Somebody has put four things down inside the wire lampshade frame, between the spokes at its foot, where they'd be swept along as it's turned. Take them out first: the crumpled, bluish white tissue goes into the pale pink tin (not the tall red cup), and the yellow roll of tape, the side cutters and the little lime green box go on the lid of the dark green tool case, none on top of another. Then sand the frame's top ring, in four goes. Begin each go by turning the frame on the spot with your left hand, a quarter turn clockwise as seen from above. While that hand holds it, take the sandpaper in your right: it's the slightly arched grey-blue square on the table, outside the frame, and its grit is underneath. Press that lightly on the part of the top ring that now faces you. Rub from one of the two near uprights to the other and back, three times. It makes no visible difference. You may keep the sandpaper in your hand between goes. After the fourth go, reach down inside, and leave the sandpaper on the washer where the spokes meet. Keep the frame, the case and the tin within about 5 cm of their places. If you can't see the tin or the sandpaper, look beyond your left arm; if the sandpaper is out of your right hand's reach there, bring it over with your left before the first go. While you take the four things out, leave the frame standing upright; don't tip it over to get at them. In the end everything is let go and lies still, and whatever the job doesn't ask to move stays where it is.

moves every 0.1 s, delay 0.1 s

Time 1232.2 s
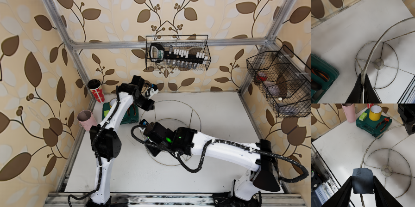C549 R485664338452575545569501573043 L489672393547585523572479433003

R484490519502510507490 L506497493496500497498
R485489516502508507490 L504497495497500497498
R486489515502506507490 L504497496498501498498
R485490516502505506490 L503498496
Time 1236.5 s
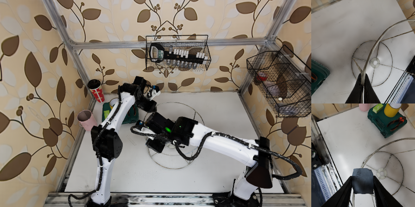C549 R488663336453584527543495590043 L493671388551585516570470435003

R525510468492485493490 L496500506503500501498
R525510470492486494490 L497500505503500501498
R525510471492487494490 L497500504
R521510472493489494490 L497501504
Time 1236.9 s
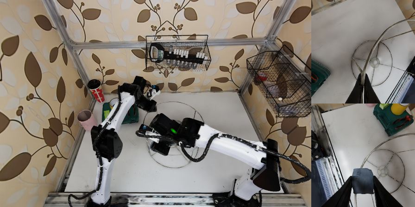C549 R492664332453585523536495593043 L493671389551584517570471435003

R520509473493490494490 L497501503
R520508475493491494490 L497501501
R522508476493492495490 L498502501
R521508476493492495490 L498502500
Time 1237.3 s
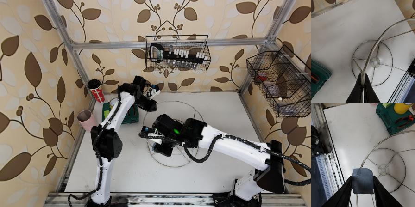C549 R495664331453586521532495595043 L492671390551584518570471435003

R518507478493493495490
R515507479493494495490
R513507480494495495490
R513507480494495495490
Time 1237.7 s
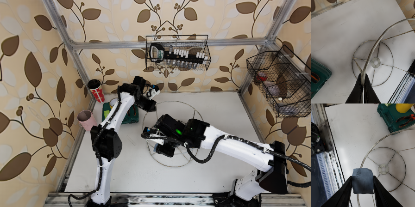C549 R496664330453586520530495595043 L492671390551584518571472435003

R513507481494495495490
R513507483494496495490
R511507485495497496490
R508507489495498496490
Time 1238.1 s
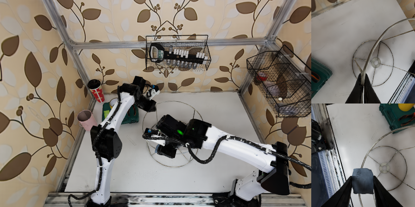C549 R498664328453587517529496596043 L492672390550584519571472435003

R506506491496498497490
R505506493497498497490
R505506493497499497490
R505506493497499497490
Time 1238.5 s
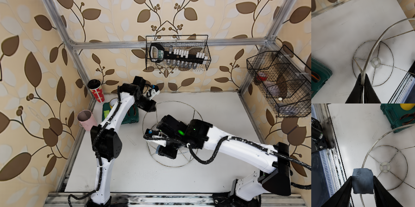C549 R498664328453587516528497596043 L492672390550585519571472435003

R509505491497494497490
R514504490497489497490
R521505488498485497490
R526505487499483498490
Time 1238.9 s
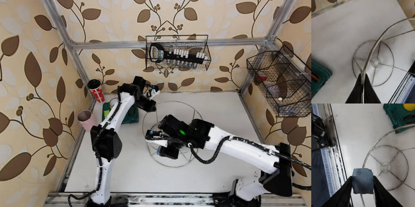C549 R500664326453587513522498597043 L492672390550585519571472435003

R530506488499483498490
R531506490500483498490
R530506493500484498490
R530506496501484497490
